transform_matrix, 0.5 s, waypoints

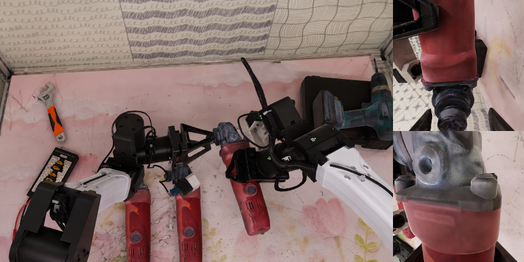R 348 -43 148, 10 47 -88, 18 -87 -45, 66. L 426 34 144, 22 -97 -10, 5 11 -99, 59. Camera 59 60 899, 46 0 -89, 0 -100 0
right matrix: 0.979 0.176 0.102 0.348 0.108 -0.875 0.472 -0.043 0.173 -0.451 -0.875 0.148; gripper: 0.066
left matrix: -0.975 0.047 0.219 0.426 -0.212 0.114 -0.971 0.034 -0.070 -0.992 -0.101 0.144; gripper: 0.059

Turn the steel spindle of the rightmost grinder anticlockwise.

right matrix: 0.979 0.175 0.102 0.348 0.108 -0.875 0.472 -0.043 0.172 -0.451 -0.876 0.148; gripper: 0.025
left matrix: -0.974 0.054 0.221 0.431 -0.215 0.105 -0.971 0.033 -0.076 -0.993 -0.090 0.151; gripper: 0.060
